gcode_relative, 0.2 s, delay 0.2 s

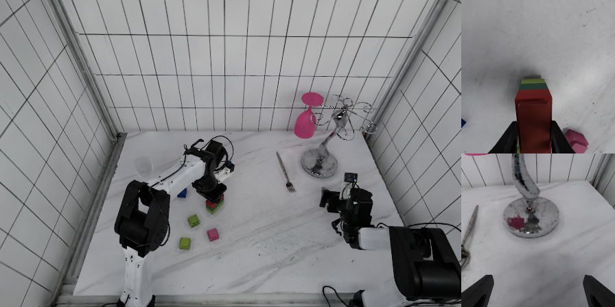R 394 -328 78, 90 -7 -43, -9 -100 -3, 94. L 372 112 69, 7 -13 -99, -63 -77 6, 31. Camera -130 60 897, 65 -1 -76, 0 -100 1

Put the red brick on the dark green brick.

T2 G91 G1 X-0.1 Y0.3 Z0.1 A0.0 B0.0 C0.0 S0.0
